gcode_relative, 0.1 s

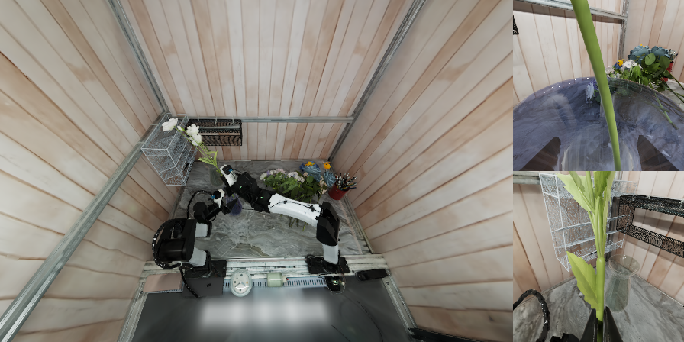R 334 208 321, 66 73 -16, 75 -66 4, 5. L 319 184 168, 66 -75 -1, -75 -66 1, 70. Camera -110 63 897, 64 -2 -77, -3 -100 1

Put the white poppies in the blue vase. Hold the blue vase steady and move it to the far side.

T1 G91 G1 X0.2 Y-0.1 Z-4.8 A-0.3 B0.2 C0.0 S0.0
T2 G91 G1 X0.0 Y0.0 Z0.0 A0.0 B0.0 C0.0 S28.9
